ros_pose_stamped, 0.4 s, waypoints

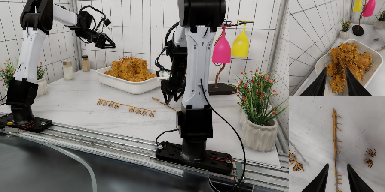R 307 -172 39, 21 19 -96, 78 -62 4, 42. L 542 211 210, 50 -74 -45, -86 -50 -13, 42. Camera -503 -342 385, 87 31 -37, 34 -94 -1
right_pose: {position: {x: 0.3075, y: -0.1721, z: 0.0385}, orientation: {x: -0.891, y: -0.431, z: -0.135, w: 0.040}}
right_gripper: {position: 0.0422}
left_pose: {position: {x: 0.5423, y: 0.2108, z: 0.2103}, orientation: {x: 0.722, y: -0.451, z: 0.480, w: 0.213}}
left_gripper: {position: 0.0415}

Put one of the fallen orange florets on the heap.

right_pose: {position: {x: 0.3686, y: -0.2258, z: 0.0501}, orientation: {x: -0.953, y: -0.207, z: -0.216, w: 0.040}}
right_gripper: {position: 0.0434}
left_pose: {position: {x: 0.5426, y: 0.2109, z: 0.2085}, orientation: {x: 0.723, y: -0.450, z: 0.478, w: 0.214}}
left_gripper: {position: 0.0413}
